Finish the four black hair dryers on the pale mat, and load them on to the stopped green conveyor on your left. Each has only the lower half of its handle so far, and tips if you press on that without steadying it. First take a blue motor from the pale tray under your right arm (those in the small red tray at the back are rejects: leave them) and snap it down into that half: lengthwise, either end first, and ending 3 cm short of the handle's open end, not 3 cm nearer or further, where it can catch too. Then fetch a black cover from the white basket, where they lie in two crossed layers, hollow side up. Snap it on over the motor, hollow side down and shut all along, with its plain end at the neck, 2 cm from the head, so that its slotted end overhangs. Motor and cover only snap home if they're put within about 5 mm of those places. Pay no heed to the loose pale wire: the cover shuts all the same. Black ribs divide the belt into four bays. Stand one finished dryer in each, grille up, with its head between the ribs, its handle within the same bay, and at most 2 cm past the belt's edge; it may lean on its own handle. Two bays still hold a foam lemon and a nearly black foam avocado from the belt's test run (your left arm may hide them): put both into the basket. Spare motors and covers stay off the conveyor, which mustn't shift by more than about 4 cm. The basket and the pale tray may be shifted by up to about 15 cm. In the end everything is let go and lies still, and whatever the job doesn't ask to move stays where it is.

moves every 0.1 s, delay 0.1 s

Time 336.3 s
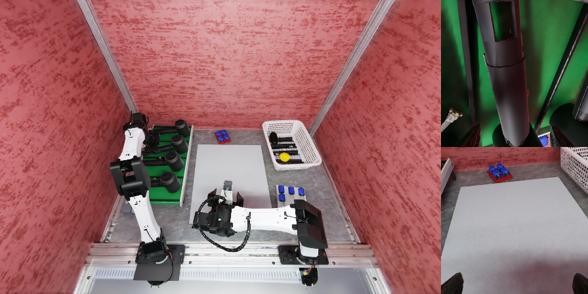C551 R511679333516543589599497484090 L418691400511592538488464592057

L506524509500502500500
L505516513
L504509515502502500500
L503503514502501500500
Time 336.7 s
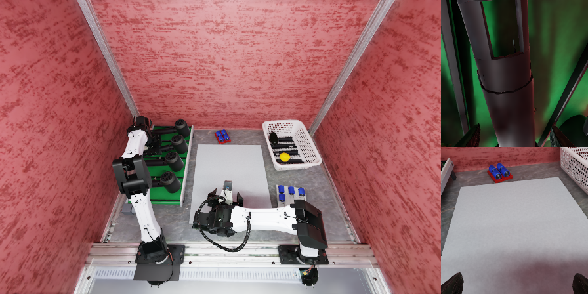C551 R511679333516543589599497484090 L419700402512593535488466593057

L502497514501501500500
L502493515
L502494515
L503498511500500500500
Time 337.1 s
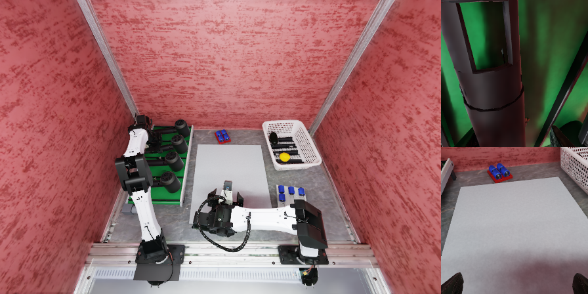C551 R511679333516543589599497484090 L418699407511592537488464593057

L504499509
L504499505
L504498503
L504497500
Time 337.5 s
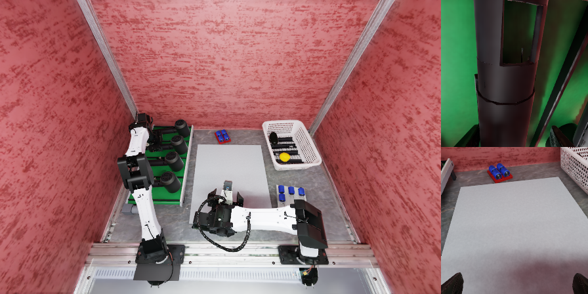C551 R511679333516543589599497484090 L417700409511592537489464593057

L504497499
L504489497
L503481495501500500500
L503474493
L502467494503500500500
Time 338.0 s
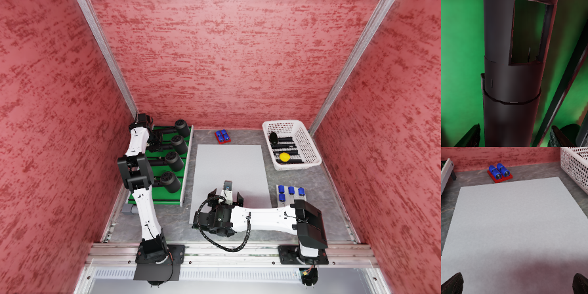C551 R511679333516543589599497484090 L418700408512593535489467594057

L501461494506501500500
L501457492508502500500
L502449489512503500500
L502446486514504500500
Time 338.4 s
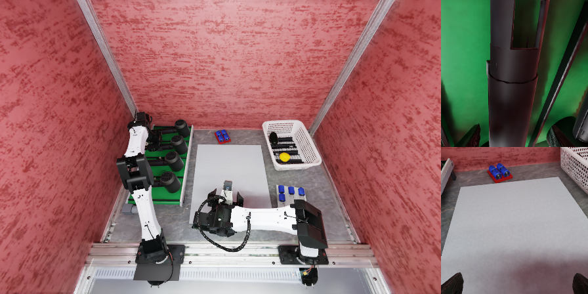C551 R511679333516543589599497484090 L418696407512593536489465593057

L502453478513505499500
L502462473511506499500
L503475463507508498500
L504482459504510497500
